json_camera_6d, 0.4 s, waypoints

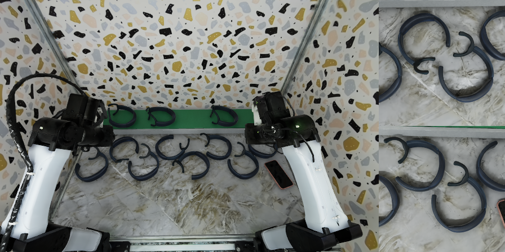R 228 33 681, -1 11 99, 100 -1 1, 40. L -293 39 674, -1 11 99, 100 -1 1, 41. Camera 876, 0 -68 -74
{"right": {"position": [0.228, 0.033, 0.681], "rotation": [-0.011, -0.994, 0.113, 1.000, -0.011, 0.008], "gripper": 0.040}, "left": {"position": [-0.293, 0.039, 0.674], "rotation": [-0.012, -0.994, 0.111, 1.000, -0.011, 0.013], "gripper": 0.041}}

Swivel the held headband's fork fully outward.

{"done": true}
